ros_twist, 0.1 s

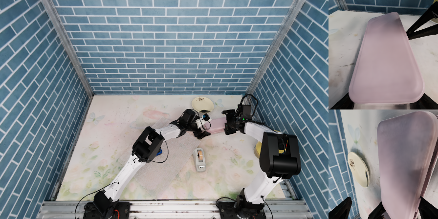R 455 -315 76, 66 16 -74, -72 -14 -68, 93. L 443 -216 14, 19 -88 -44, -98 -22 1, 85. Camera -131 50 887, 64 0 -77, 0 -100 0

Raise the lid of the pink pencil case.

right_twist: {linear: {x: 0.019, y: 0.003, z: 0.028}, angular: {x: 0.01, y: -0.05, z: 0.00}}
right_gripper: {position: 0.093}
left_twist: {linear: {x: 0.000, y: 0.000, z: 0.000}, angular: {x: 0.00, y: 0.00, z: 0.00}}
left_gripper: {position: 0.080}
